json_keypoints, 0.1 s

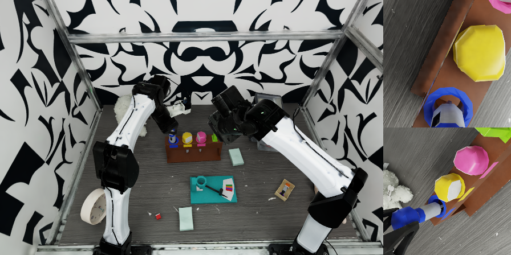R 332 -15 321, 55 28 -79, -58 -54 -60, 29. L 428 142 200, 14 -28 -95, -88 -47 1, 40. Camera -124 68 889, 63 -1 -78, -1 -100 0
{"right": {"points": [266.3, -49.1, 415.3, 346.8, -2.1, 335.8, 318.1, -28.9, 306.1]}, "left": {"points": [410.3, 175.8, 313.6, 401.2, 127.7, 200.0, 453.9, 156.0, 199.6]}}

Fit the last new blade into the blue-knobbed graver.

{"right": {"points": [266.2, -49.0, 415.2, 347.2, -1.7, 336.3, 317.6, -29.3, 305.6]}, "left": {"points": [416.0, 173.6, 299.3, 424.7, 134.7, 185.7, 442.4, 144.2, 185.5]}}
